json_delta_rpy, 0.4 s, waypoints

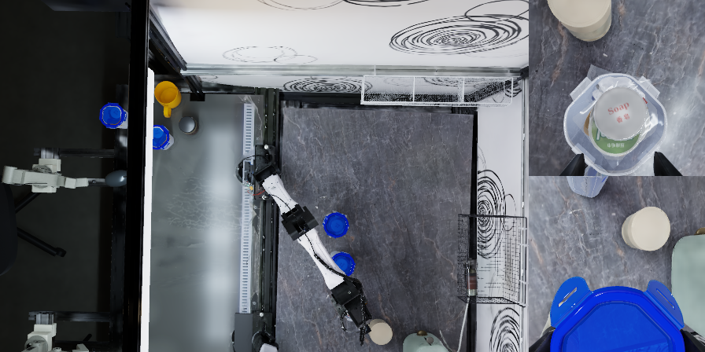R 312 -347 237, 25 27 -93, 97 -2 26, 85. L 299 -138 165, 20 -34 -92, -86 -51 0, 52. Camera 23 256 2016, -1 2 -100, 100 2 -1

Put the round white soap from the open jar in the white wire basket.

{"right": {"position": {"x": 0.2, "y": -1.0, "z": -0.1}, "rotation": {"roll": 0.1, "pitch": 0.2, "yaw": -0.1}, "grip": 0.84}, "left": {"position": {"x": 6.5, "y": -7.9, "z": 15.5}, "rotation": {"roll": -6.6, "pitch": -4.6, "yaw": -4.3}}}
